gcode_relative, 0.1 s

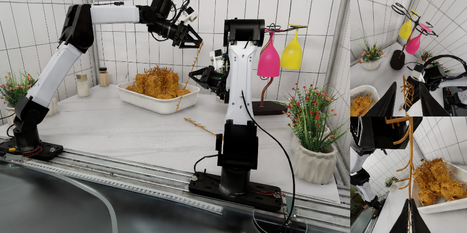R 425 -79 166, 23 97 7, 80 -15 -59, 3. L 485 -80 278, 24 -89 -39, -79 -41 46, 41. Camera -503 -342 385, 87 31 -37, 34 -94 -1

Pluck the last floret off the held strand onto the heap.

T1 G91 G1 X0.0 Y0.0 Z0.0 A0.0 B0.0 C0.0 S0.0
T2 G91 G1 X-0.3 Y0.3 Z-0.1 A0.0 B0.0 C0.0 S36.7
